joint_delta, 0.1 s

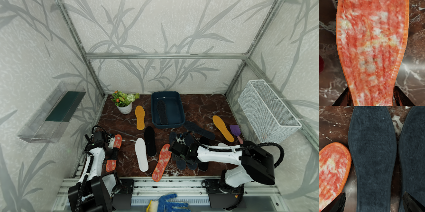R joints 63 86 42 -29 21 51, 184 -75 45, 43 8 -90, 15 -99 -1, 78. L joints 22 58 28 -47 3 20, 165 353 47, 21 1 -98, 1 -100 0, 55. Camera -119 57 878, 64 0 -77, 0 -100 0

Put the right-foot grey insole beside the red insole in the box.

R499501501495499498501 L500500500500500500486
